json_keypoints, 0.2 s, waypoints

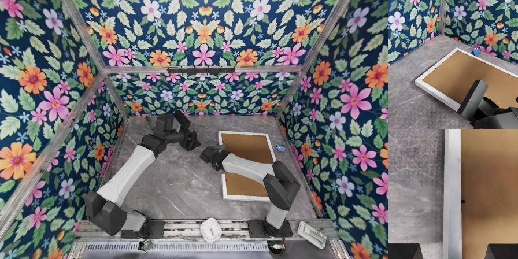R 274 -105 53, 49 -25 -83, -4 -96 27, 17. L 329 49 280, 42 -82 -40, -86 -50 12, 64. Camera -103 47 903, 63 1 -78, 0 -100 -1
{"right": {"points": [214.7, -74.3, 152.5, 274.4, -87.1, 47.5, 273.0, -122.5, 57.6]}, "left": {"points": [278.9, 147.0, 327.1, 293.1, 28.0, 284.7, 364.9, 69.6, 274.7]}}

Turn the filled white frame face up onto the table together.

{"right": {"points": [210.5, -104.1, 198.7, 271.3, -106.2, 94.9, 271.0, -126.1, 97.0]}, "left": {"points": [307.8, 149.3, 284.6, 336.3, 28.7, 256.7, 394.7, 78.8, 224.5]}}
